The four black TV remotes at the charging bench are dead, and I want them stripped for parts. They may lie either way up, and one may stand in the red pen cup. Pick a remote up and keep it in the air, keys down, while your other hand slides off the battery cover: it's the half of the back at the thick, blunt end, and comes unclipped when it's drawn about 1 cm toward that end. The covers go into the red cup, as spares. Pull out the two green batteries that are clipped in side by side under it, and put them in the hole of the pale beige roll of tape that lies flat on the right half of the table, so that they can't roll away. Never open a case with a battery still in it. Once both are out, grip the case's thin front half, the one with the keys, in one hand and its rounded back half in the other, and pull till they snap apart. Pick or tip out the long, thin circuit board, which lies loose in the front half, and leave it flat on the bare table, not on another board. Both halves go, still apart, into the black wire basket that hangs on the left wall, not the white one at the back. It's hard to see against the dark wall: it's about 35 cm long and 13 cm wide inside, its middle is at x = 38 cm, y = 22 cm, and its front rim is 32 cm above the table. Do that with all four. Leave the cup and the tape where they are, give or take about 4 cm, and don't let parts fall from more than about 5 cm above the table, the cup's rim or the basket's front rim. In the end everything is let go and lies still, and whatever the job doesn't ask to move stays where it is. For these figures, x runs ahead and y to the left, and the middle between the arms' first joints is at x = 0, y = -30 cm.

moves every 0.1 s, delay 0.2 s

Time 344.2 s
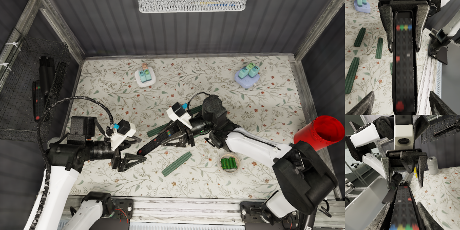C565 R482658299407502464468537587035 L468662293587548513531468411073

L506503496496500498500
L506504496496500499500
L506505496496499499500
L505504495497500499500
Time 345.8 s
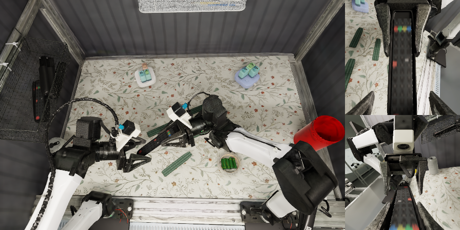C565 R482658299407502464468537587035 L471664293588546513531465412073

hold
hold
L501499500500500499460
L501499500500500499460
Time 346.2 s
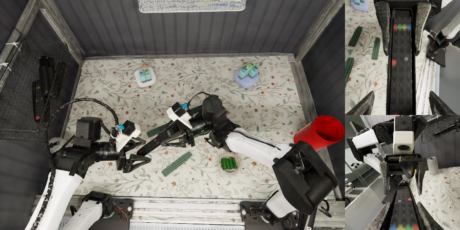C565 R482658299407502464468537587035 L471664293588547512531464412073

L501499500500500499460
L501499501501501500465
L501499501501501500466
L501499501501501500466
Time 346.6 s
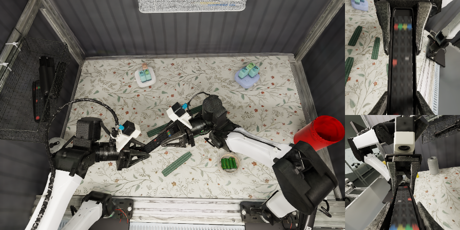C565 R482658299407502464467537587035 L471664292588547512532463412035

L501499501501500500466
hold
hold
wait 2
R500500500501500500521
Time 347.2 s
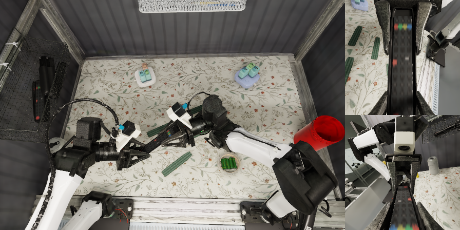C565 R482658299407502464467538587035 L471664293588547512532463412035

R500500500501500500521
R500499500501500500519
hold
hold
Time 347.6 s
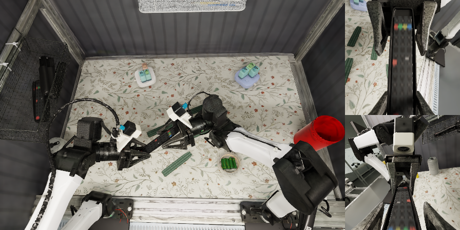C565 R482658299407502464467536587055 L472664292588547512531464412035

hold
R506505501
R512509502
R521514504
